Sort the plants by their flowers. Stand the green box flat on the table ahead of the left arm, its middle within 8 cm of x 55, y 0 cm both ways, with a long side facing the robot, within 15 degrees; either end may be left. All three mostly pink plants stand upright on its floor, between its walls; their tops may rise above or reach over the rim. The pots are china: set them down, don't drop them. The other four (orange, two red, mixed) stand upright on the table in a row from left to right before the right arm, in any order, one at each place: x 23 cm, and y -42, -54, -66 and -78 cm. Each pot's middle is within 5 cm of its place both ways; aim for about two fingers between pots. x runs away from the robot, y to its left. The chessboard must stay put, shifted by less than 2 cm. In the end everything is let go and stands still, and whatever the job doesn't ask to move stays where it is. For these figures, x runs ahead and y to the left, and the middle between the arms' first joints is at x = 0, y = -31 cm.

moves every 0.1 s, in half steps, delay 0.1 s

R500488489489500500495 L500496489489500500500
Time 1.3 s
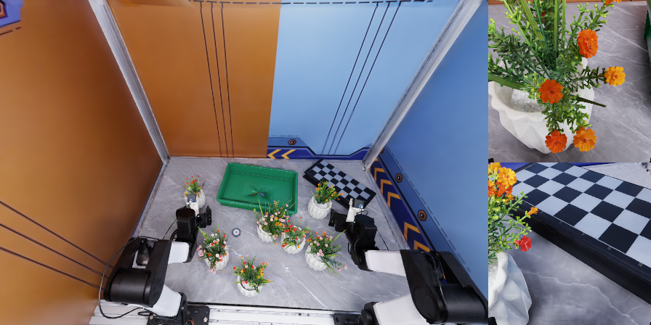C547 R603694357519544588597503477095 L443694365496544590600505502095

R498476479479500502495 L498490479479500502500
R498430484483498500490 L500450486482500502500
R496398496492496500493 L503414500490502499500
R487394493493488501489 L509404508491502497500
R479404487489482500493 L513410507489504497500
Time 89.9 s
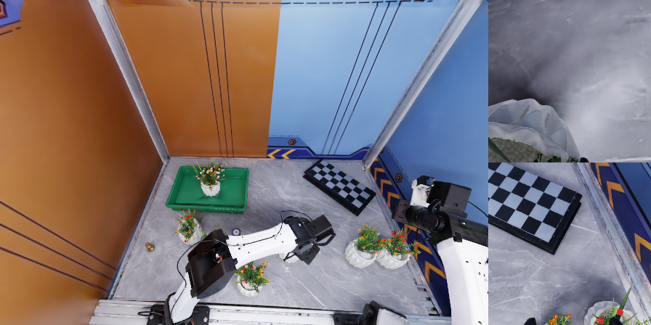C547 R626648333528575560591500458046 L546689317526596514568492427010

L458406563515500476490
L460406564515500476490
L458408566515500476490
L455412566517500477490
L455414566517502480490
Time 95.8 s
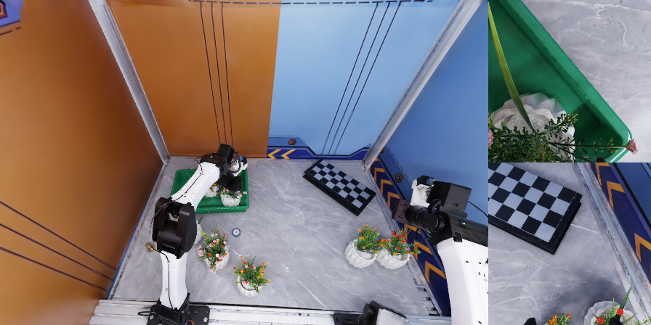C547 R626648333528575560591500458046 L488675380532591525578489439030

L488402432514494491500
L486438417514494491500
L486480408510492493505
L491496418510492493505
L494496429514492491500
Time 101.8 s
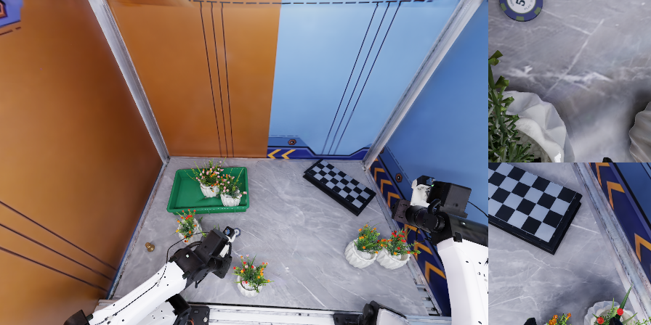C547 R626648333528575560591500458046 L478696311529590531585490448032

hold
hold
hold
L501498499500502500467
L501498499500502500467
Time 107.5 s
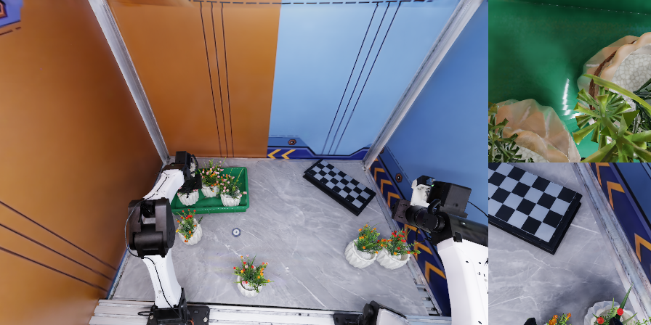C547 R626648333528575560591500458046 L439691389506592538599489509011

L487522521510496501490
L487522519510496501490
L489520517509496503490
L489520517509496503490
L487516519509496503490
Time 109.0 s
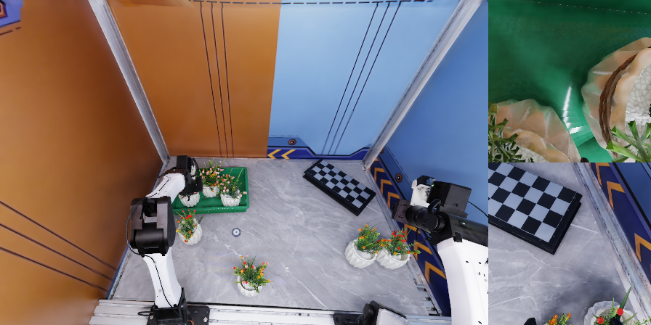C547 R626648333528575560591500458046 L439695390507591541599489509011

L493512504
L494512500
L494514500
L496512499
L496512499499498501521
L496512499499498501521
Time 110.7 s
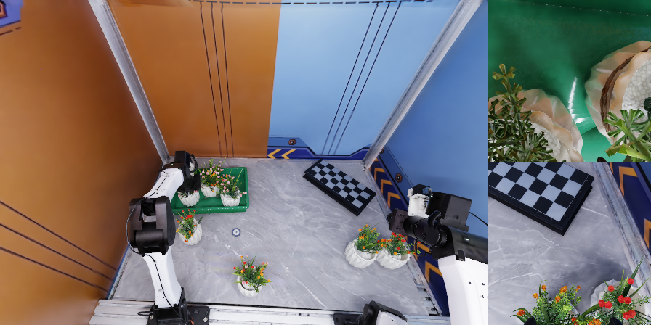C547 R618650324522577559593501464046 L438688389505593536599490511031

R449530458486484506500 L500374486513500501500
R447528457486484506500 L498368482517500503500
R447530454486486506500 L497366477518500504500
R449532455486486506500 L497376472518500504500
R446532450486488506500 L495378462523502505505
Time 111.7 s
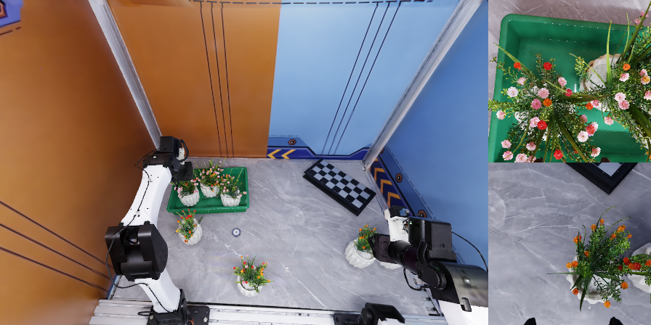C547 R595655309505581558599503486046 L436659378500586551599493511035

R437536447489496503500 L488430424528504511505
R440532453490498502500 L488434427531504511506
R446532458493500501500 L491446427531504511500
R447528465493502501500 L489460436526504508500
R449528469496502501500 L491466446523504508500
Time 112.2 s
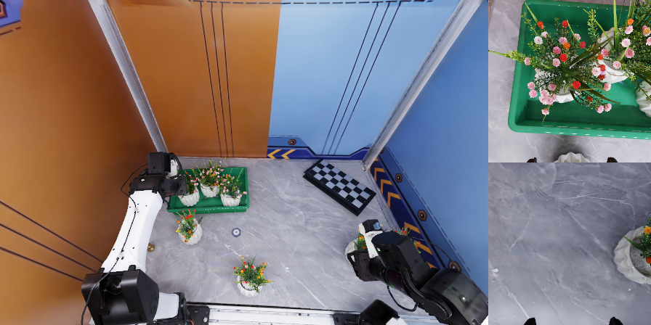C547 R578660300491584554600507505046 L433654361497581559599497510043

R446526475497500500500 L495466473518504507500
R445528479497498497500 L501468490514504506500
R442528482497496497500 L503470503513504504500
R438526487500494497500 L503472503511504503500
R431522488503492500500 L503472503511504503500
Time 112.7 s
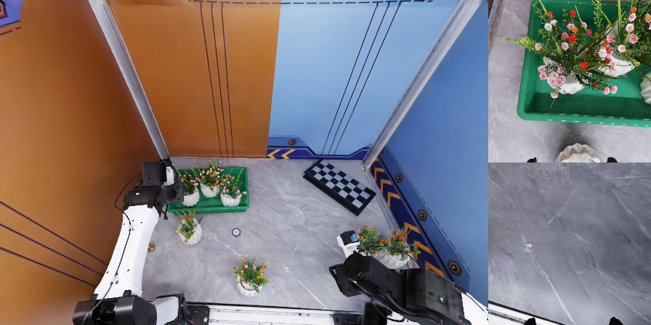C547 R563665293483586549598508518046 L432653357495579562599498510043

R426522489504490501500 L503474503511504503500
R424522492504488501500 L504474501510504501500
R422522494506488503500 L503478500508502500500
R418520495507486501500 L503488500
R415520495509484503500 L504494501
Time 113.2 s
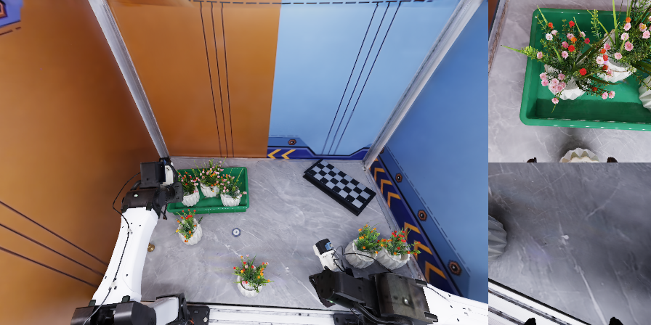C547 R547669289477586546595509531046 L432650357495576565600499509043

R414520497509484503500 L503498503
R412518498509482506500
R411516500509480506500
R409516501510478504500
R405516500510478504500
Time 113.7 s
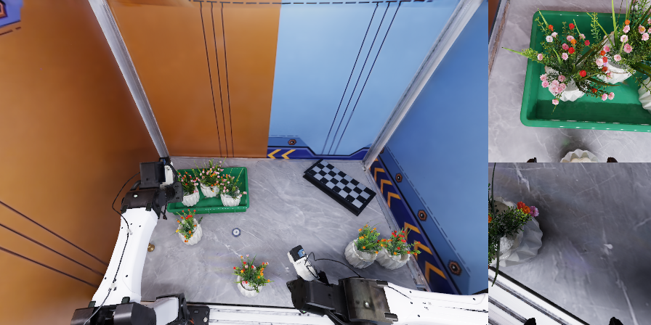C547 R531675288471585544591509542046 L432650357495575565600499509043

R402512500510476507500
R398508501509476508500
R400502502509476511500
R421498501507480510500
R429498501507482507500
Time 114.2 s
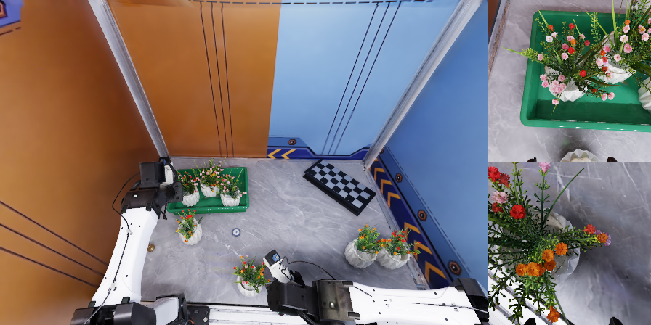C547 R515679289464583543585509553046 L432650357495575565600499509043

R436498499506484506500
R438500501506486506500
R448502499504488504500
R462500499504490504500
R466498498503492503500
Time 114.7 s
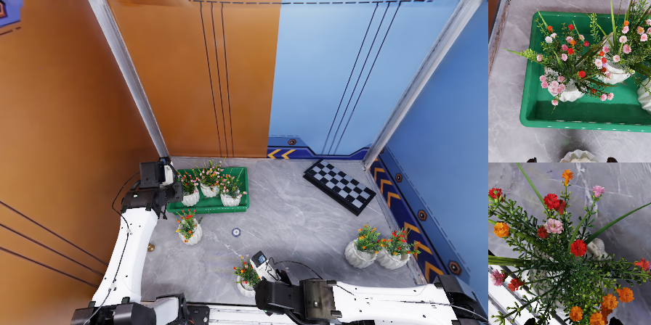C547 R507681289460581542581510558046 L432649357495575566600499509043

R469500498503492500500
R467504499503492500500
R470506499503492500500
R470506499503494500500
R470504499503494500500
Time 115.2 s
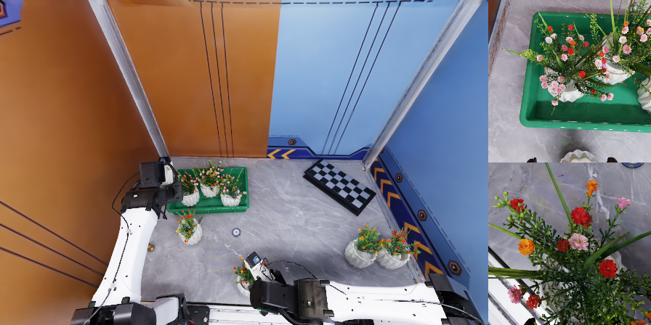C547 R503682289458581542579509561046 L432649357495575566600499509043

R475502500
R482500499
R487498499
R487498499
R489498497
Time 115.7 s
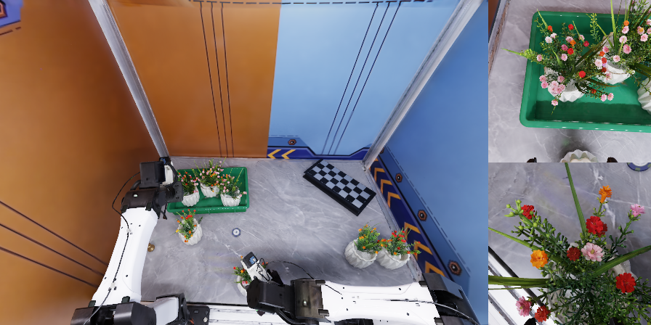C547 R502682289458581542578509562046 L432649358495575566600499509043

R490500499
R494500497
hold
hold
hold
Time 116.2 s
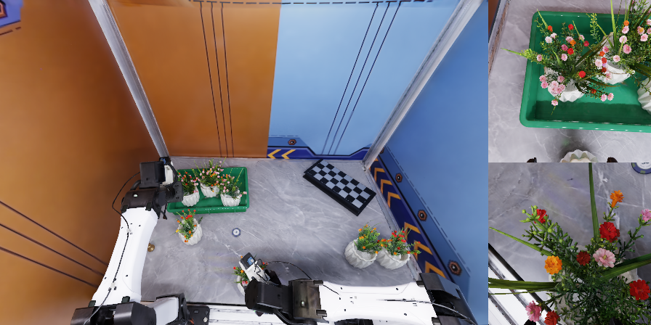C547 R500682289457581541577509563046 L432649358495575566600499509043

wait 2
R494518492489498489500
R489534483477496480500
R474546486473496479500
R476552490474498480500
R482546496479500485500
R493540501486502489500
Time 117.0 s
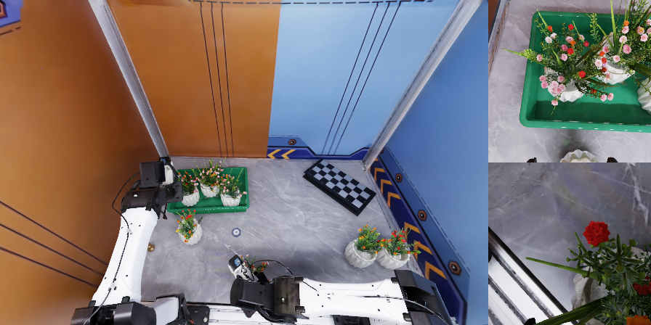C547 R492689287464588530576509565046 L432649358495575566600499509043

R499534504489502492500
R503532508491504494500
R502528510494504497500
R500520508
R503518508
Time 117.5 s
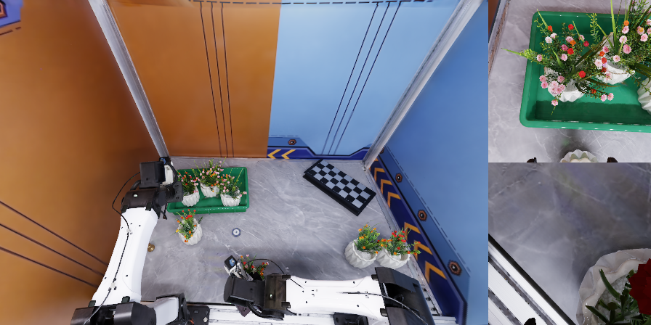C547 R491693287466590528576509564046 L432649358495575566600499509043

R507522507496504496500
R513528507496504493500
R516530507496504493500
R516524507497504494500
R514518506496504496500
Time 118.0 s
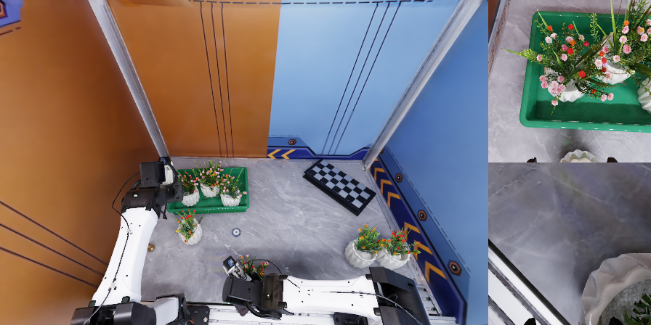C547 R490695287466590528576509564046 L432649358495575566600499509043

R516518507496504496500
R517518505496504496500
R517518505497502494487
R518518504497502494487
R517516503497502494493
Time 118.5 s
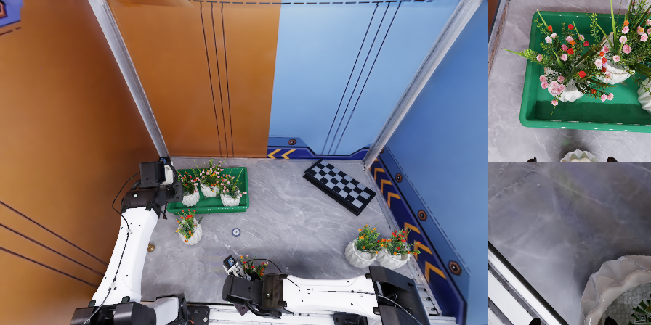C547 R491696288467590527577509563033 L432649358495575566600499509043

R513512501
R506506500
R504504499
R504504499499500499467
R503504500499500499467
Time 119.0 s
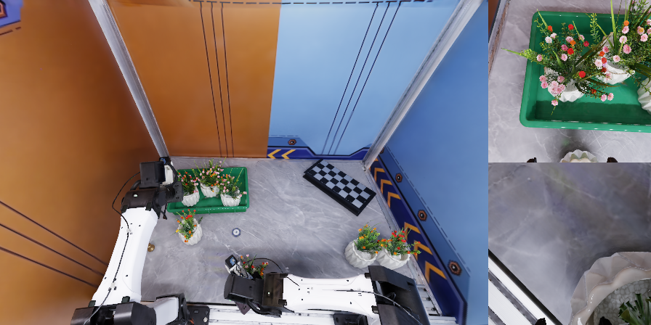C547 R492697289468591527577509563014 L432649358495575566600499509043

R501502499499500499488
R503504497499500499490
R503504497499500499490
R503504497499500499490
R503504497
R503504497
R503504497
R503504497
R503504497
R503504497
R503504497
R503504497
R510484496500500494490
R518464496498500490490
R534444505499502493490
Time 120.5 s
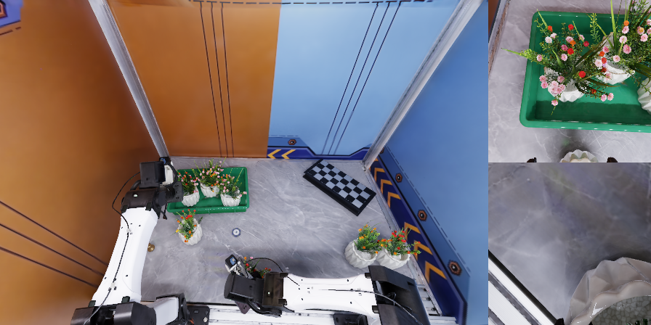C547 R493697288470592526577508563011 L432649358495575566600499509043

R541422518501504501490
R553418532504506510490
R564418540507506515490
R574436539507506513490
R575452537509504508490
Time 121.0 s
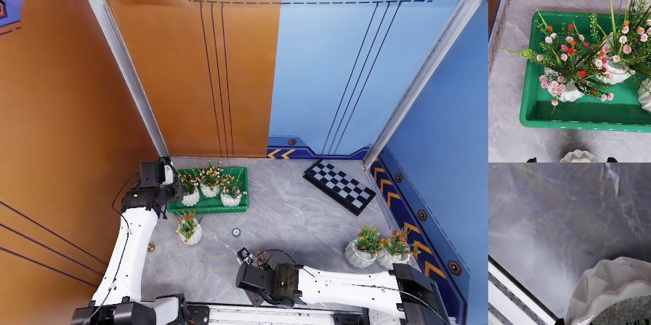C547 R506691292473593525581508558011 L432649358495575566600499509043

R571460536509504508490
R568462536509502508490
R568460536509502511490
R567462537510502510490
R568464536510500510490
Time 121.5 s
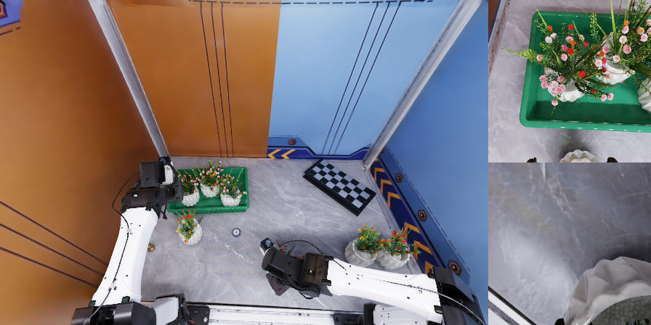C547 R526690299476593526585507553011 L432649358495575566600499509043

R567468537510500510490
R570470537509500508490
R570470537510498507490
R568472536510496507490
R568474536511496508490
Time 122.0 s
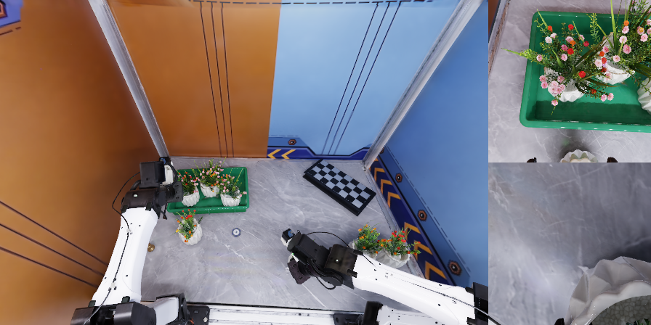C547 R541690305476593527588508548011 L432649358495575566600499509043

R567476537511496508490
R567476537513496507490
R563478539513494507490
R563482542516494507490
R556486540516494507490
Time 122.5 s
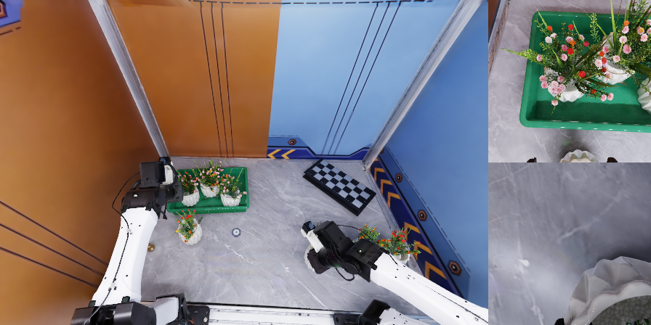C547 R558691312477593528590510541011 L432649358495575566600499509043

R546488539517494505490
R530484538520494505490
R516488535520494505490
R506490534520496505490
R502490533520496505490
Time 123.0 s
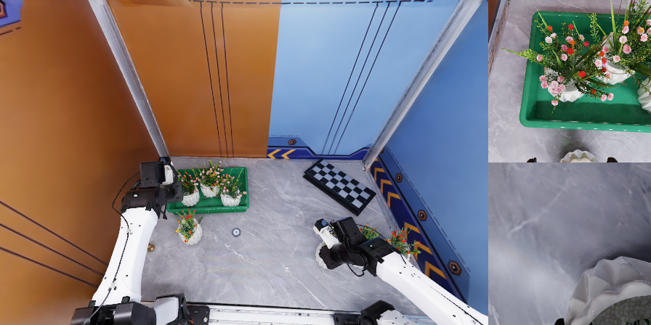C547 R568695314478594528592510539011 L432649358495575566600499509043

R499484533520498505490
R496484530520498505490
R492486528517496505490
R493492524516496504490
R493492521513496504490
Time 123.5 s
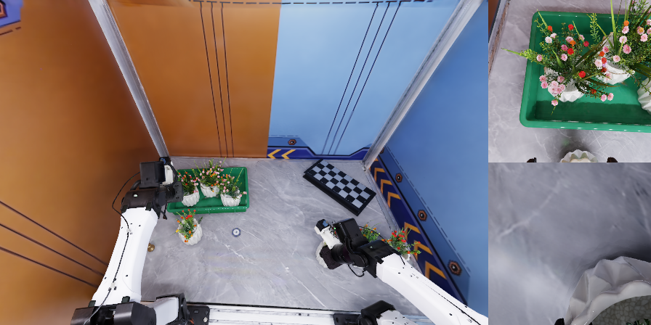C547 R569697316477593531592510539011 L432649358495575566600499509043

R494494514511496503490
R494498511509498503490
R494500511509496503490
R494498511509498503490
R494498511509498503490
R494498511509498503490
R494498511509496503490
R494498511509496503490
R494498511509498503490
R494498511509498503490
R494498511509498503522
R494498511509496503522
R496498510509498503517
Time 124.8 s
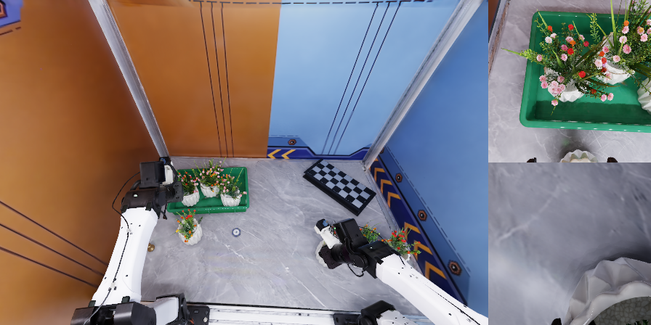C547 R569698315477592531592510539031 L432649358495575566600499509043

R494488514509498503500
R496486513509498503500
R497488509507498501500
R503478494499498499500 L501510473496504504500
R507466479491500497500 L501518448492506509500
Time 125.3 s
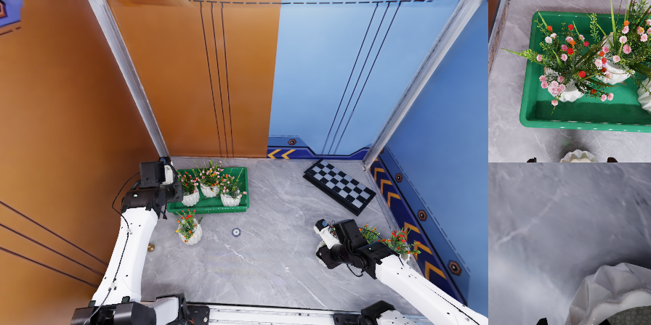C547 R568697317476591533591509540032 L432649358495575566600499509043

R508440480490500496500 L502528426490506510500
R507420484491500497500 L502536418489508511500
R506424486491500497500 L499536429490506510500
R508426486491502497500 L497544438490506510500
R513428484491502497500 L497552441490506510500
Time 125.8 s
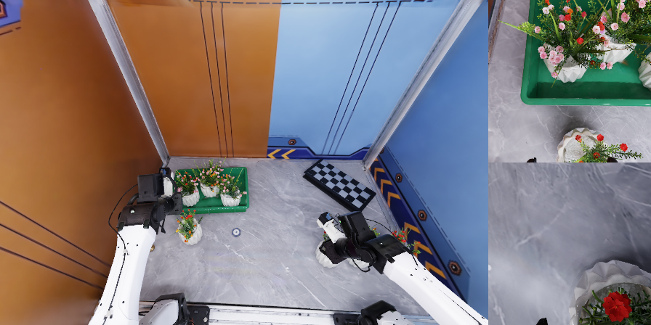C547 R568683317476591533591509540032 L433653346495577564600502505043

R513428487494502497500 L498552445492506511500
R516426496496506499500 L497556452494504511500
R520426500499508499500 L494558460496504510500
R521434504499508499500 L494556469499502510500
R527438512500510497500 L494562477500502508500
